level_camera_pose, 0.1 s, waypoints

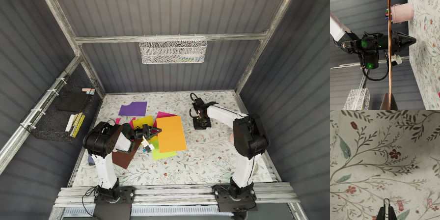R 206 767 443, 4 99 12, 100 -4 1, 6. L -54 681 382, 99 -3 14, 1 99 15, 0. Camera 821, -2 79 62, 100 3 0
R551692361504599512600496501006 L486670345599497514501599515000

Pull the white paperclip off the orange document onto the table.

R554691351498598519600501506000 L475677352597505524496600498000
